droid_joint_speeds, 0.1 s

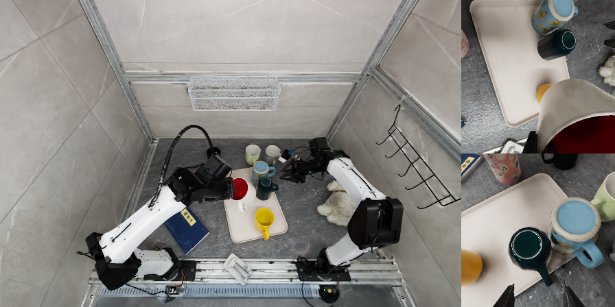R joints 4 94 78 -55 -41 -58, 348 -173 190, 21 68 -70, 94 -34 -6, 42. L joints -47 75 86 -68 0 -49, 212 72 282, 37 -41 -83, -6 -90 42, 6. Camera -116 68 891, 64 0 -77, 0 -100 0

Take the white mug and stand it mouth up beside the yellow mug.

[-0.05, 0.30, 0.13, -0.16, 0.07, -0.58, 0.55, -0.23, 0.12, -0.29, -0.05, -0.25, -0.19, 1.00]
